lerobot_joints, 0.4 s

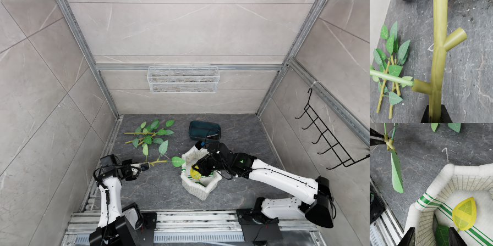R joints 54 73 59 -33 -8 18, 197 -1 207, 30 64 -70, 68 -66 -32, 37. L joints 26 55 34 -41 42 101, 243 298 132, 60 -45 -66, -79 -23 -57, 9. Camera -127 77 902, 65 -3 -76, -4 -100 1
{"right_j1.pos": 53.8, "right_j2.pos": 72.5, "right_j3.pos": 59.3, "right_j4.pos": -32.6, "right_j5.pos": -7.7, "right_j6.pos": 18.1, "right_grip.pos": 39, "left_j1.pos": 25.7, "left_j2.pos": 55.4, "left_j3.pos": 34.1, "left_j4.pos": -40.9, "left_j5.pos": 41.8, "left_j6.pos": 101.1, "left_grip.pos": 9}

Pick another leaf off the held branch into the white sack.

{"right_j1.pos": 54.5, "right_j2.pos": 68.8, "right_j3.pos": 54.4, "right_j4.pos": -21.0, "right_j5.pos": -12.8, "right_j6.pos": 29.8, "right_grip.pos": 41, "left_j1.pos": 25.7, "left_j2.pos": 55.4, "left_j3.pos": 34.1, "left_j4.pos": -40.9, "left_j5.pos": 41.8, "left_j6.pos": 101.1, "left_grip.pos": 0}
